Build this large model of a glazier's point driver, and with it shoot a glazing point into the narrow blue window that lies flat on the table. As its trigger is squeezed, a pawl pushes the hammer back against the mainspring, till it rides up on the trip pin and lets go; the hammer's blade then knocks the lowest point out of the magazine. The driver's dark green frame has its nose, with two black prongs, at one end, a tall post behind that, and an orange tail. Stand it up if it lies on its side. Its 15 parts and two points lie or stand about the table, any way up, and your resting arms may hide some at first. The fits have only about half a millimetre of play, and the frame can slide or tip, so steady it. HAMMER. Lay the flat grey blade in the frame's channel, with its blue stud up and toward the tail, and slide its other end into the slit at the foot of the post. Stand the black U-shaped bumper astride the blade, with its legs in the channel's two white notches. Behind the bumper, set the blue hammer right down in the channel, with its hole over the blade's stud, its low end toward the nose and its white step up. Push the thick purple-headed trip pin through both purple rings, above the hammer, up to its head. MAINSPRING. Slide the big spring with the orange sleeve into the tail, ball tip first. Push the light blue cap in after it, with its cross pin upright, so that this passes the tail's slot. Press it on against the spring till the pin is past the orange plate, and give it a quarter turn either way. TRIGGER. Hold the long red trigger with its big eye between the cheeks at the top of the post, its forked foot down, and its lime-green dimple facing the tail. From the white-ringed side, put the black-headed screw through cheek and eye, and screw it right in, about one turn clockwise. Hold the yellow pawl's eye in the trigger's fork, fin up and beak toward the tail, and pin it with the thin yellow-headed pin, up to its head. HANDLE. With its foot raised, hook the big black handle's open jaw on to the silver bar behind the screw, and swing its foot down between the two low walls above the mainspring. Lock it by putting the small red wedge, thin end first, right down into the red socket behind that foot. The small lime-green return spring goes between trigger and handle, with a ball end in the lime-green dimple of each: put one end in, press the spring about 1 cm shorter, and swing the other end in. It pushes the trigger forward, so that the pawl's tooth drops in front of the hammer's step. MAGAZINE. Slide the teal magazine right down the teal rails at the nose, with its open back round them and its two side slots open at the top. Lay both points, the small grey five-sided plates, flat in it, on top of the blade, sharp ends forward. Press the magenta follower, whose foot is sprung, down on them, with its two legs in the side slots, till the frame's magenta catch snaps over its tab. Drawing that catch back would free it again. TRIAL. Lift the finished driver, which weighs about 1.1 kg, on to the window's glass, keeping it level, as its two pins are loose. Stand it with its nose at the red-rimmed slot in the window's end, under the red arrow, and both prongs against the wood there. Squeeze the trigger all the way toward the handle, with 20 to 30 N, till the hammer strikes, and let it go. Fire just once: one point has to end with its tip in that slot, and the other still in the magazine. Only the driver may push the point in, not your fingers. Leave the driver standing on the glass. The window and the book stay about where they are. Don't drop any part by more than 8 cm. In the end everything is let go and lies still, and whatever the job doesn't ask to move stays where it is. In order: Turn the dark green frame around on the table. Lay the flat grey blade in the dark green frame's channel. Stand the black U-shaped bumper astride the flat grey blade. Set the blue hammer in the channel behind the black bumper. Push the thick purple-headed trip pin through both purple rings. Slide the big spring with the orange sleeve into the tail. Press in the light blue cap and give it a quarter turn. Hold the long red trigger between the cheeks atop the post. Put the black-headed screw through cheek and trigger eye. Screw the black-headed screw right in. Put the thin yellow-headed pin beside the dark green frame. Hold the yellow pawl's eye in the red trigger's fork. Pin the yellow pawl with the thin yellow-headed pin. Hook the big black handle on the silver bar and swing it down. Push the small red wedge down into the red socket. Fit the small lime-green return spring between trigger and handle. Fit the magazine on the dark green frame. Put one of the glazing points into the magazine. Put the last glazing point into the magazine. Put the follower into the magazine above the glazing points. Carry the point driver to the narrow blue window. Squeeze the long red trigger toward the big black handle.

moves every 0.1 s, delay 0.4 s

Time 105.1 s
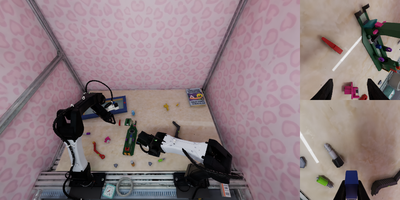C550 R506701322498594535518466592018 L433700363548586480566450443056

R444479518514474502490
R444479517514474502490
R446481516514474502490
R448481516513474502490
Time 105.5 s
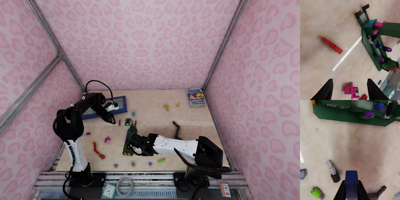C550 R493700324490591541492458591018 L433700363548586480566450443056

R458484519510474502490
R467486521506474502490
R474489519502474502490
R478491518500475502490
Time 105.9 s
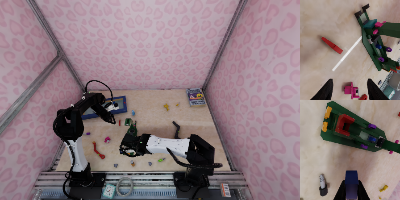C550 R480698325481588543468453582018 L433700363548586480566450443056

R479492516499476503490
R479493513499476503490
R477492513500478503490
R476492513501479503490
